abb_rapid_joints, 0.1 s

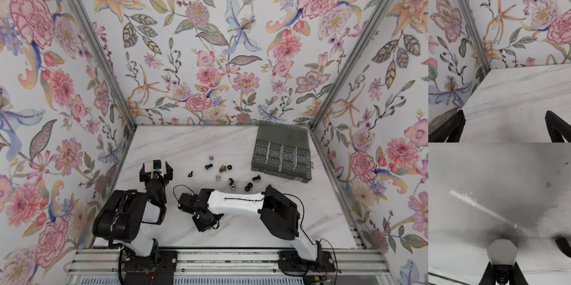R joints 71 125 96 -61 0 39, 134 87 25, -1 -2 -100, 52 -85 1, 15. L joints -7 91 11 77 -23 12, 362 329 144, 96 29 -5, 27 -94 -23, 95. Camera -126 57 890, 64 0 -77, 0 -100 0
T_ROB_R: MoveAbsJ [71.5,125.2,95.8,-60.6,-0.1,39.2], vmax, fine, tool0;
T_ROB_R: g_MoveTo 14.6;
T_ROB_L: MoveAbsJ [-6.7,91.4,11.4,77.1,-23.0,12.0], vmax, fine, tool0;
T_ROB_L: g_MoveTo 94.6;

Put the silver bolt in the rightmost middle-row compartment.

T_ROB_R: MoveAbsJ [67.1,116.5,94.7,-68.0,0.4,32.2], vmax, fine, tool0;
T_ROB_R: g_MoveTo 0.0;
